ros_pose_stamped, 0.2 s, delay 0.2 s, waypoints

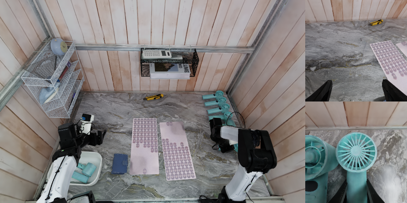R 294 -441 22, 0 -70 -71, -100 0 0, 31. L 330 304 166, 78 -33 -53, -31 -94 14, 80. Camera -93 48 896, 64 -3 -76, -2 -100 3
right_pose: {position: {x: 0.2935, y: -0.4410, z: 0.0224}, orientation: {x: 0.654, y: -0.654, z: 0.268, w: 0.270}}
right_gripper: {position: 0.0308}
left_pose: {position: {x: 0.3297, y: 0.3039, z: 0.1659}, orientation: {x: 0.867, y: -0.102, z: 0.468, w: 0.137}}
left_gripper: {position: 0.0798}

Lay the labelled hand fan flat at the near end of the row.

right_pose: {position: {x: 0.2908, y: -0.4391, z: 0.0190}, orientation: {x: 0.657, y: -0.655, z: 0.263, w: 0.266}}
right_gripper: {position: 0.0000}
left_pose: {position: {x: 0.3246, y: 0.3080, z: 0.1642}, orientation: {x: 0.871, y: -0.073, z: 0.468, w: 0.134}}
left_gripper: {position: 0.0695}
